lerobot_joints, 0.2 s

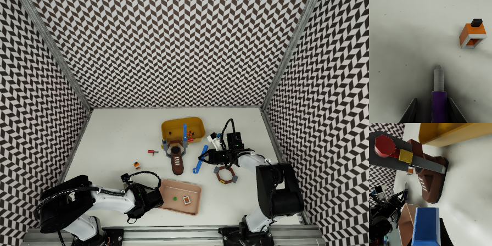R joints 5 91 45 -12 -53 11, 314 -136 100, 22 82 -52, 31 -57 -77, 12. L joints -63 92 30 -31 -49 -94, 196 196 15, 65 37 -67, 50 -87 0, 36. Camera -114 -56 892, 63 0 -77, -1 -100 -1
{"right_j1.pos": 5.2, "right_j2.pos": 91.2, "right_j3.pos": 44.7, "right_j4.pos": -11.6, "right_j5.pos": -52.9, "right_j6.pos": 10.7, "right_grip.pos": 13, "left_j1.pos": -62.8, "left_j2.pos": 91.6, "left_j3.pos": 29.7, "left_j4.pos": -31.3, "left_j5.pos": -49.3, "left_j6.pos": -94.5, "left_grip.pos": 38}

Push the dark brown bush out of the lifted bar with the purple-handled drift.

{"right_j1.pos": 5.2, "right_j2.pos": 91.2, "right_j3.pos": 44.7, "right_j4.pos": -11.6, "right_j5.pos": -52.9, "right_j6.pos": 10.7, "right_grip.pos": 0, "left_j1.pos": -62.8, "left_j2.pos": 87.4, "left_j3.pos": 32.5, "left_j4.pos": -38.7, "left_j5.pos": -49.1, "left_j6.pos": -94.6, "left_grip.pos": 38}
